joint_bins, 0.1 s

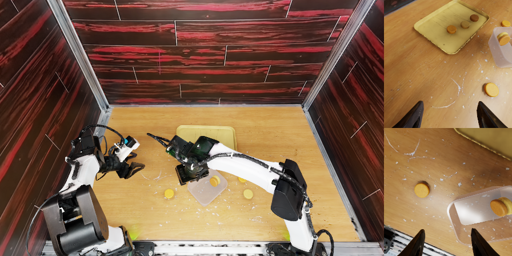R joints 58 119 108 -67 2 36, 235 78 140, 13 16 -98, 40 -91 -10, 57. L joints 21 82 52 -43 50 64, 304 286 144, 44 -65 -62, -79 -61 8, 64. Camera -116 57 885, 62 1 -78, 1 -100 -1

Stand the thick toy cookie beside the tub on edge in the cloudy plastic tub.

136 142 135 131 135 137 167 130 132 132 123 130 134 184
